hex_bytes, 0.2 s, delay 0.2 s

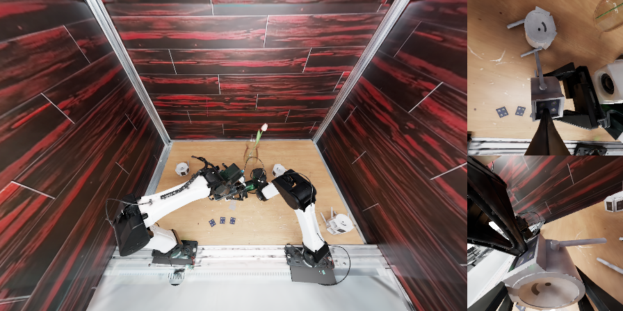R -31 702 310, -94 3 -34, -28 50 82, 72. L -38 650 298, 10 94 32, 92 -21 33, 0. Camera 795, 0 78 63, 100 1 0

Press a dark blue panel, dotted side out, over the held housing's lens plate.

7FF804803800800800ABD8067FC8327EB7FF7F9FFF
